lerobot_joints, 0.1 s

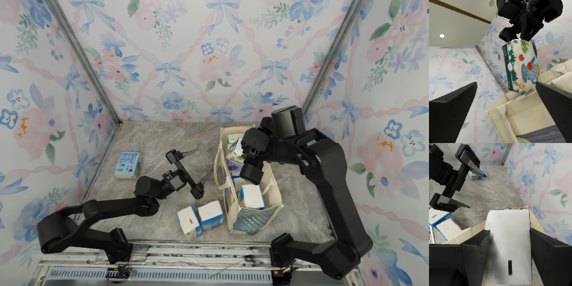R joints 29 73 109 -78 -12 -40, 227 -139 410, 54 53 -65, 84 -39 37, 40. L joints -49 80 29 77 13 30, 227 -8 335, 41 -81 43, -60 -59 -54, 85. Camera -126 -51 867, 63 1 -77, 3 -100 1
{"right_j1.pos": 29.4, "right_j2.pos": 72.8, "right_j3.pos": 108.6, "right_j4.pos": -77.8, "right_j5.pos": -11.8, "right_j6.pos": -39.8, "right_grip.pos": 46, "left_j1.pos": -48.6, "left_j2.pos": 79.6, "left_j3.pos": 29.2, "left_j4.pos": 76.8, "left_j5.pos": 13.2, "left_j6.pos": 30.3, "left_grip.pos": 99}

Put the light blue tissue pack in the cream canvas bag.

{"right_j1.pos": 28.5, "right_j2.pos": 72.1, "right_j3.pos": 106.9, "right_j4.pos": -79.2, "right_j5.pos": -11.6, "right_j6.pos": -46.6, "right_grip.pos": 0, "left_j1.pos": -47.1, "left_j2.pos": 76.1, "left_j3.pos": 26.7, "left_j4.pos": 73.5, "left_j5.pos": 13.4, "left_j6.pos": 28.6, "left_grip.pos": 99}
